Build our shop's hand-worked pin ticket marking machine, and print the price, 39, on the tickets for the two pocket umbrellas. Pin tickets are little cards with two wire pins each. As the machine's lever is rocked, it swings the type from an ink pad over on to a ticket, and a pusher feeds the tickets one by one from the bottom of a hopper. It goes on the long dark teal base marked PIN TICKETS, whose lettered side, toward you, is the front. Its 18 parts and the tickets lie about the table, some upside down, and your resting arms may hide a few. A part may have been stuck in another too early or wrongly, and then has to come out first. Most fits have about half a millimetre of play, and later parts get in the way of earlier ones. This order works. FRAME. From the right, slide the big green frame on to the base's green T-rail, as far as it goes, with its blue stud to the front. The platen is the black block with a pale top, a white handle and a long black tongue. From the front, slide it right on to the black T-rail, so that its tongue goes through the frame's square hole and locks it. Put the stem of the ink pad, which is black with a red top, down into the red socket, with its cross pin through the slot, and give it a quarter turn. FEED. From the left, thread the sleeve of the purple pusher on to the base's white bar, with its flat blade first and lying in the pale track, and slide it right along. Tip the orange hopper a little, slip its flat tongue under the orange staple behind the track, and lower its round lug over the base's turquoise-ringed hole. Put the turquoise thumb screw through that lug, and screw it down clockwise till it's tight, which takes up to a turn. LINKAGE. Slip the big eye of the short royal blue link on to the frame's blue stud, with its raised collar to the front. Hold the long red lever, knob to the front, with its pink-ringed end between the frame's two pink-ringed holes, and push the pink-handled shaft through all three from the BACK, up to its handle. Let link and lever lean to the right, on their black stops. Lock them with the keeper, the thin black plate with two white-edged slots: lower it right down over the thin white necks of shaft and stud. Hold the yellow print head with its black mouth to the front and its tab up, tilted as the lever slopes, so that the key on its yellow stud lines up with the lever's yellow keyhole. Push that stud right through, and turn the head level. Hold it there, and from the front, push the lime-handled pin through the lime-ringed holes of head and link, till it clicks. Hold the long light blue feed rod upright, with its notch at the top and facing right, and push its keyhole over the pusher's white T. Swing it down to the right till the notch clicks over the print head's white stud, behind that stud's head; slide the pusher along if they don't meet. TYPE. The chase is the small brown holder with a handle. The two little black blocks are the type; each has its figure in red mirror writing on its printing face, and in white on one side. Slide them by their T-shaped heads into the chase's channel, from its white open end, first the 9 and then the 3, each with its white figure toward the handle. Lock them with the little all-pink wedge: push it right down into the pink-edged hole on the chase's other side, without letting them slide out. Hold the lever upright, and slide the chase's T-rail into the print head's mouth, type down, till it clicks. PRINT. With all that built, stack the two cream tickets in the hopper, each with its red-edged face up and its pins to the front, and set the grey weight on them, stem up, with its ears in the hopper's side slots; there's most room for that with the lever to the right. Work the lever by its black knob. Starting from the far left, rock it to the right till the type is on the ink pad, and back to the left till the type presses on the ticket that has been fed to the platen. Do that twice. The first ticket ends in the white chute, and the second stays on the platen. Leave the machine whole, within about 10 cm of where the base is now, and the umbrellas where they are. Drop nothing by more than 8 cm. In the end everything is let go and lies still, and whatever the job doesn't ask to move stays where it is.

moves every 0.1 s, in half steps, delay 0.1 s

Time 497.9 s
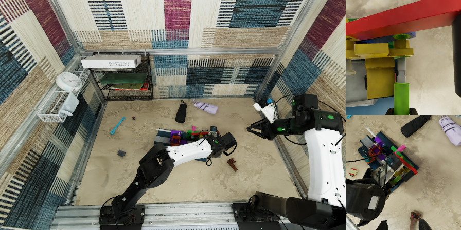C550 R576636344445570545576520561032 L543696351509586551598502480014

L499476496
L500476494
L499476496
L499476496
L499478498
L500480500
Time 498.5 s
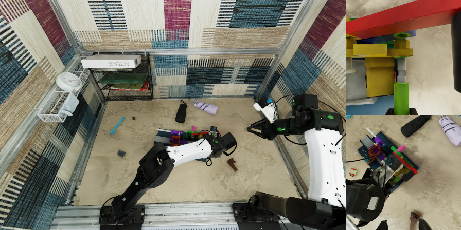C550 R576636344445570545576520561032 L543695351508586551598503480014

L500484500
L498492501
hold
L498504501
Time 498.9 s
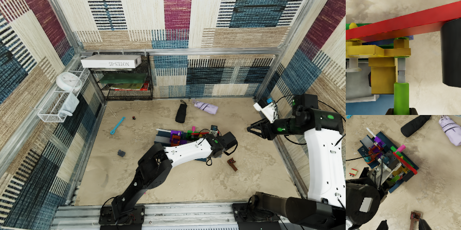C550 R576636344445570545576520561032 L543692351509585552598501480014

L498506501
L498506501
L498506501
L498506501
L498506501
L500506500
L498504501
L498504501
L500504503
L500502506
L499502508
L501502510
L504502507
L505502509
L505502512
L503504513
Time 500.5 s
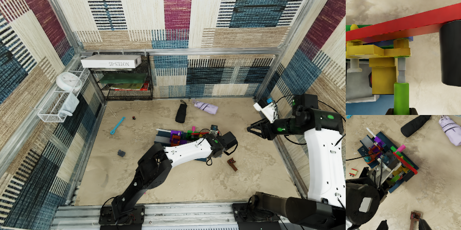C550 R576636344445570545576520561032 L544691351510584553598501480014

L504508515
L503510516
L506510519
L507514520498500501500
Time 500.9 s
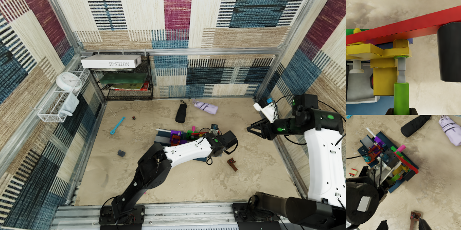C550 R576636344445570545576520561032 L544690352510584553598501480014

L506516519
L504516517
L506516516
L504516517
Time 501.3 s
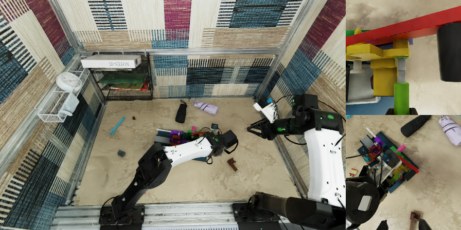C550 R576636344445570545576520561032 L544690352509584553598502480014

L504516517
L504516515
L505514509
L505512509
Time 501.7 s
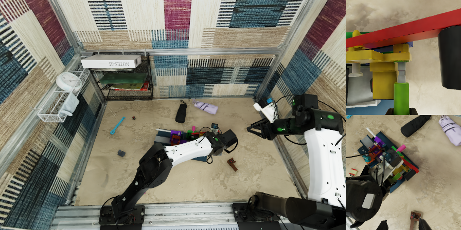C550 R576636344445570545576520561032 L544691353509585552598503479014

L503506510
L503500503
L502498496
L501498492
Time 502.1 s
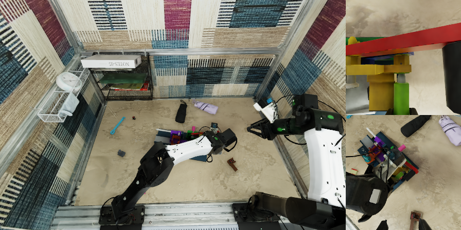C550 R576636344445570545576520561032 L544692355509584553598502480014

L501498492
L501498492
L499498493
L499498493
L499498493
L499498493
L499498493
L500498503501500502500
L498498510503498500500
L499498517
L500498516504498502500
L501498520
L504498526506496500500
L503496529507496499500
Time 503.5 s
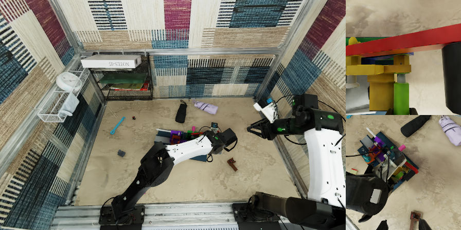C550 R576636344445570545576520561032 L544692355508585552598502480014

L503494531509496498500
L502496530509496495500
L502496530507496496500
L502496530507496496500
L503496529507496496500
L503496529507496496500
L503496529507496496500
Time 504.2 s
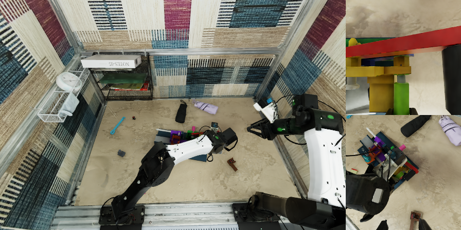C550 R576636344445570545576520561032 L544692356508585552598502481014

L502496524509496498500
L501496520509496498500
L501496520509496498500
L500496518507498499500
L501496517506498498500
L500494516506498498500
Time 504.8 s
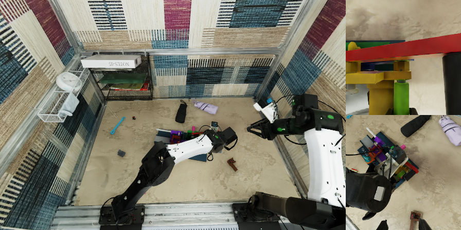C550 R576636344445570545576520561032 L545692357508584553598503481014

L500494516506496498500
L500496516506496498500
L500494513506498498500
L499494511
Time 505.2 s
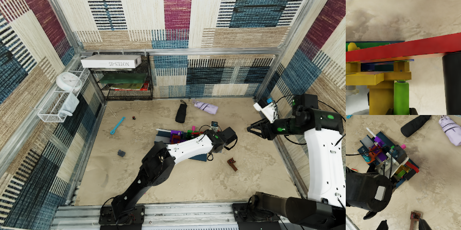C550 R576636344445570545576520561032 L545692358508584554598502481013

L500494506
L500496503
L499496498
L499494498
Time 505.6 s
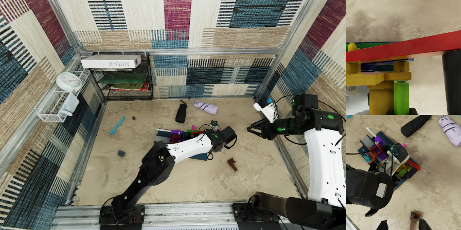C550 R576636344445570545576520561032 L545692359509583555598501482013

L499496498
L499496498
L497496500
L497496500501500502504
L499496498
L499496498
L499496498
L498498501501496502500
L500500506503492503500
L498500507503492503500
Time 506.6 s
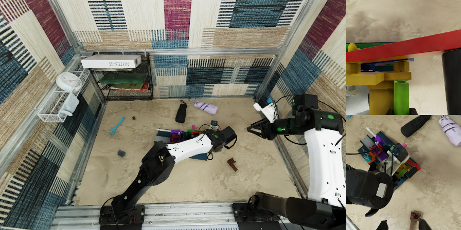C550 R576636344445570545576520561032 L545692359509583555598502482013

L498498507503492503500
L497498503500494503500
L498498501
hold
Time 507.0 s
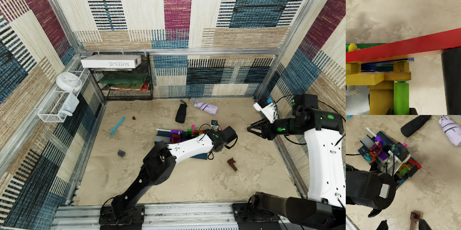C550 R576636344445570545576520561032 L545692360507582557599503484013

L498498501
hold
L498500501
L497500500
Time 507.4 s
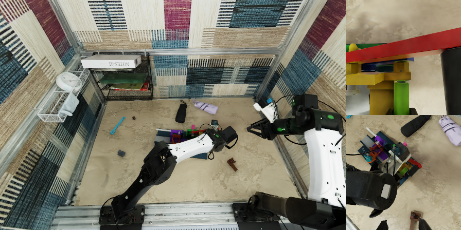C550 R576636344445570545576520561032 L545692361506582557599503484013

L496500501
L497498503
L497498503
L498498504
L498496507499496498500
L498496507
L498496507
L498498507
L498498507
L500496506
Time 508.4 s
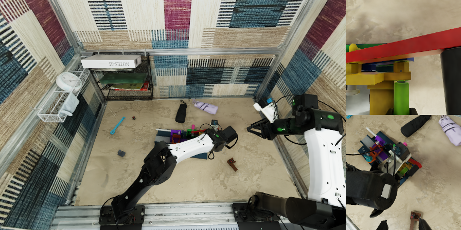C550 R576636344445570545576520561032 L545692361506582557599504484013

L498498504
hold
hold
hold
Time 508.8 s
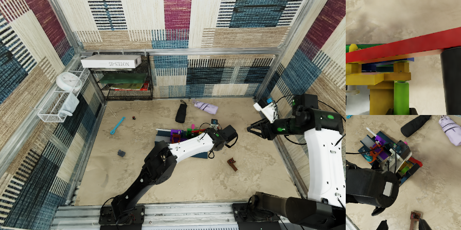C550 R576636344445570545576520561032 L545692362506582557599503485013

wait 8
R497486490509498498494
R493470482517496496494
R487456482529486491488
R483446489538478489489
R482464523533466490488
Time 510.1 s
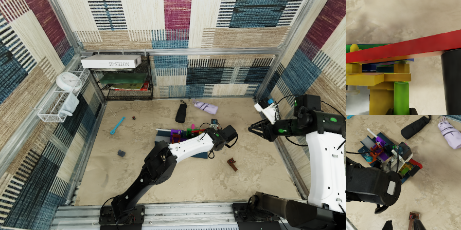C550 R575633342446568549575513565017 L545692362506582557599503486013

R484488555525460492492
R486504564516462494500
R487522571512462498500
R487532571510462499500
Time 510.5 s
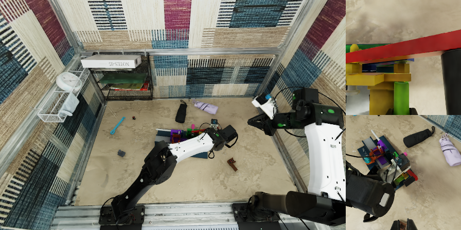C550 R575634352441568543564507577009 L545692362506582557599503486013

R484524568513460500500
R480530569514460501495
R480538566514462504495
R479544562511464507500
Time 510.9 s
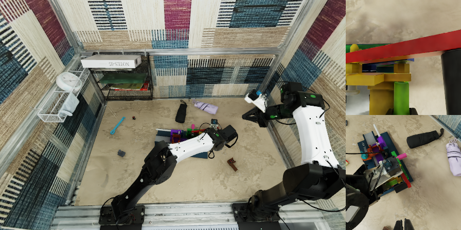C550 R574642363434567534550506586000 L545692362506582557599503486013

R479544562512464508500
R478546561512466508500
R477550556512466508500
R474554550512466508500
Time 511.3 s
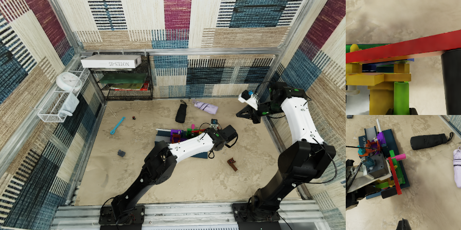C550 R573652374429566524536505593000 L545692362506582557599503486013

R473558549512468511500
R473560546510470512500
R474564540510470512500
R474564540512472514500
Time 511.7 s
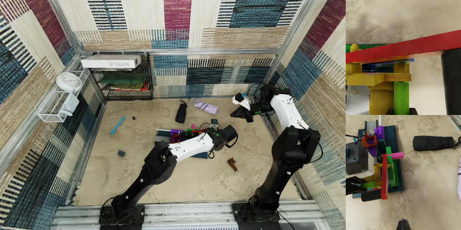C550 R571664382424563516523503597000 L545692362506582557599503486013

R473566536510472515500
R475542523509480514500
R476544521509482514500
R473548520509482514500
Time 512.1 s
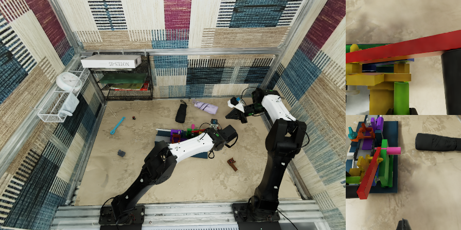C550 R570674388420560510513500599000 L545692362506582557599503486013

R471564527507482515500
R476556521503484513500
R472558516502486512500
R466556516505488512500
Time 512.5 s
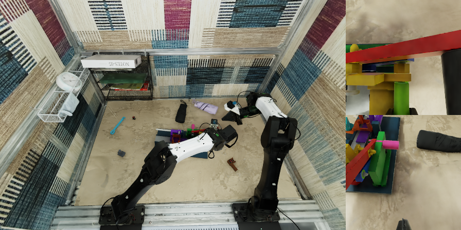C550 R567685391418557506506499600000 L545692362506582557599502486013

R459564519505488512500
R463552513502490512500
R457556505499492511500
R450556503499494508500
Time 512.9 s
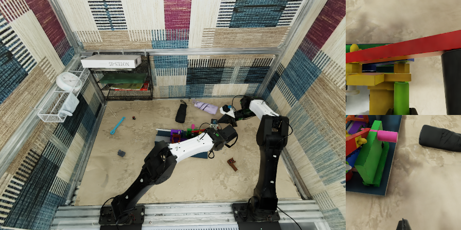C550 R563694394416555503501496600000 L545692362506582557599502486013

R450550500498496510500
R443556491492496509500
R443556488491498508500
R458542488491500508500
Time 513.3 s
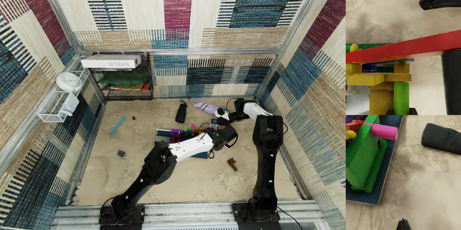C550 R556701394416554502498493600000 L545692362506582557599502486013

R460538490491500508500
R464534491492502506500
R470532486491502508500
R470532480488500508500
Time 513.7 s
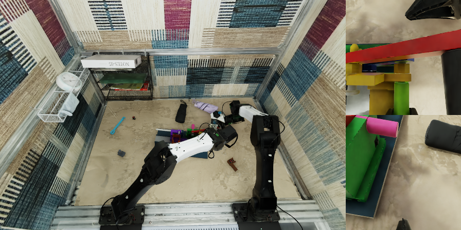C550 R552706394416554502498493600000 L545692362506582557599503486013

R473524484491500508500
R476522484490500506500
R475526479490500506500
R478522480490500506500
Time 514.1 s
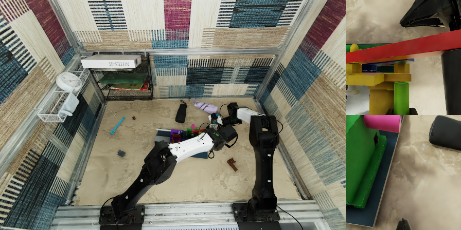C550 R549709394415553503499493600000 L545692362506582557599503486013

R479522481490498506500
R480518480490498506500
R480518480488498505500
R482518479487498506500
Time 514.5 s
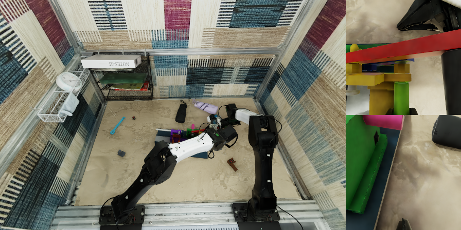C550 R548710393415553502498493600000 L545692362506582557599503486013

R485516479487498506500
R488516479487500506500
R489516481487500506500
R489516481487500506500
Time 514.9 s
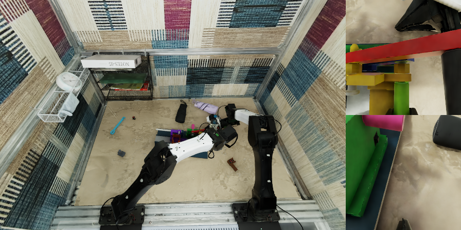C550 R547711393415553502498493600000 L545692362506582557599503486013

R489512481488498505500
R490512482488498505500
R493510485491498502500
R497506490494500502500
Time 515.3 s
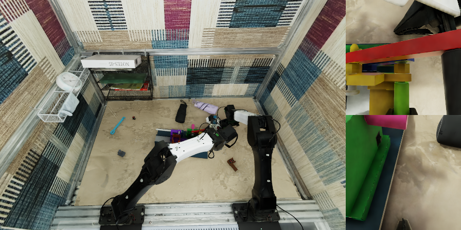C550 R546712391414551500498497600000 L545692362506582557599503486013

R500500494
hold
hold
hold
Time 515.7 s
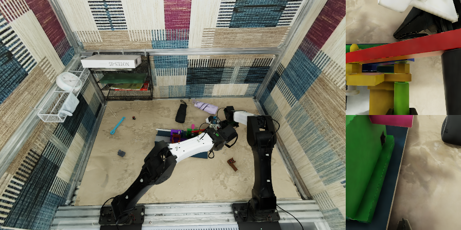C550 R546713390414550499498499600000 L545692362506582557599503486013

R501496502
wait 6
R499498496 L498500504500500500490
R499496490499500498500 L498498507502498499490
R498498488 L492498509503498503490
R497498490497498497500 L486498512504496505490
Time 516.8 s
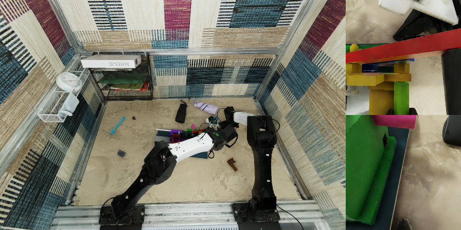C550 R545713389413549498498500600000 L545692362506582557599503486013

R497500490 L502490521507496502490
R497500490496498495500 L520484527510496497490
R497502487496498495500 L496488529510494497490
R496502485493498495500 L478506527508494494490
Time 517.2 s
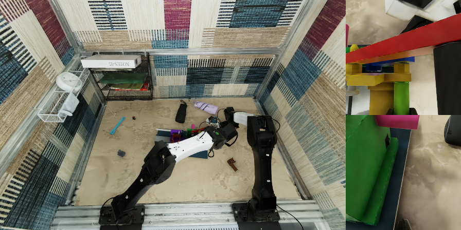C550 R545713388413549498498501600000 L544690362504582556599504486013

R496502485495498494500 L505502530512494492490
R496502485495498494500 L527494538515494496490
R495502488495498494500 L531496537513494500490
R495502488495498494500 L516504534510496494490
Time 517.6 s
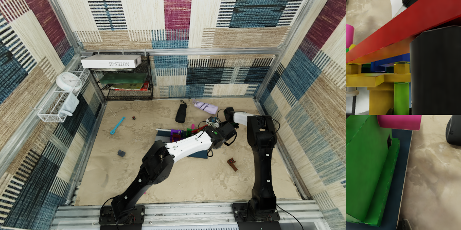C550 R545713388412548498498502600000 L543689362504583556599504487013

R495502488495498494500 L500508531511496488490
R495502488495498494500 L497510531511496485490
R495502488495498494500 L503508529509496492490
R497502490495498494500 L512506529507496499490
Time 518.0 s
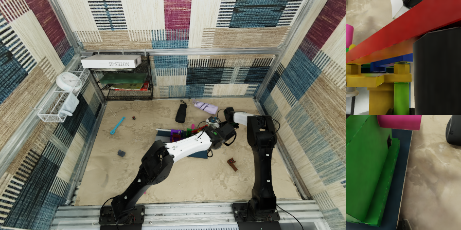C550 R545713388413549498498502600000 L543689362507581558599501487013

R499502493498498494500 L514510522506498500490
R500500497499498496500 L515514518504498502490
R503500500500500497500 L517518511504500499490
R504500502 L519520510
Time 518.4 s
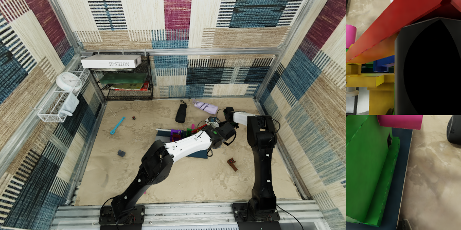C550 R545713388414550498498501600000 L542688362506582557599502487013

R507498505502500499500 L521524503503502500490
R508496509504502499500 L523526499
R509496511 L521526498500504500490
R509496511 L521526498
R508496509 L521526498
R508496509 L521526498
R508496509 L521526498
R508496509 L521526498
R508496509 L520524499
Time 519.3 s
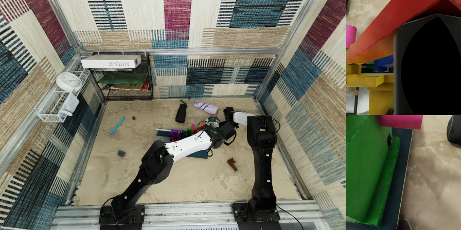C550 R545713388414551498498501600000 L543689362506582557599502487013

R508496509 L517522499
R506496508 L510512499
R504498507
R501496507 L497494500
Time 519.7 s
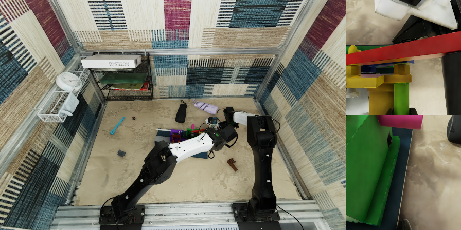C550 R545713388414551498498501600000 L546692362506582557599502486013

R501496507 L497492500
R501498507 L497492500
R501496507 L497492500
R501496507 L497494500
R501498507 L497494500
R502498506 L497494500
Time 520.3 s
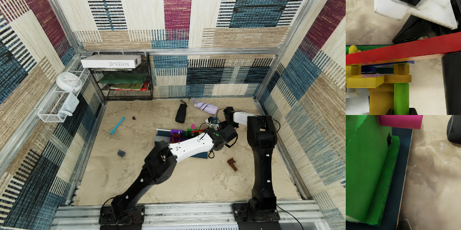C550 R545713388414551498498501600000 L545692362506582557599502486013

R501496504 L497494500
R500498503 L497494500
L499496498
L497496500
